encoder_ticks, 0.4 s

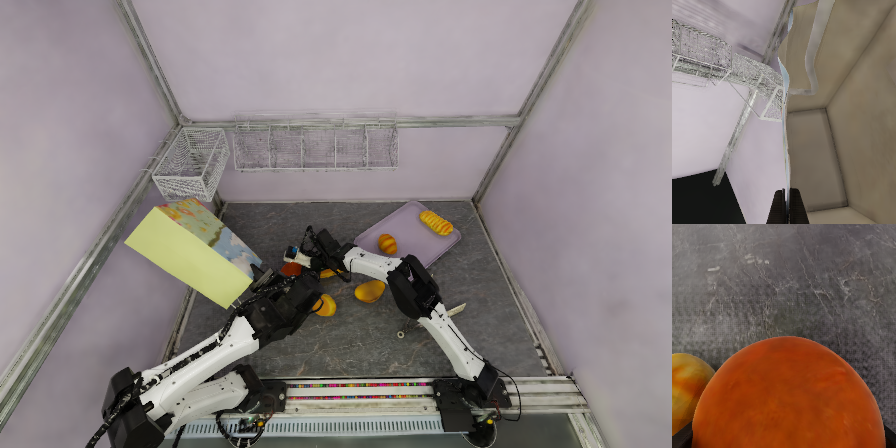R joints 45 146 114 -18 -34 -27, 369 202 38, -1 78 -63, 100 -5 -8, 87. L joints -50 57 45 -42 -85 100, 247 273 285, 79 61 -8, -57 69 -43, 3. Camera -114 68 900, 64 -1 -77, -2 -100 0
2561,3706,3350,1845,1664,1741,87,1483,2697,2561,1573,1077,3184,3

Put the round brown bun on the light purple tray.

2506,3498,3111,1932,1734,1825,82,1483,2697,2561,1573,1077,3184,0
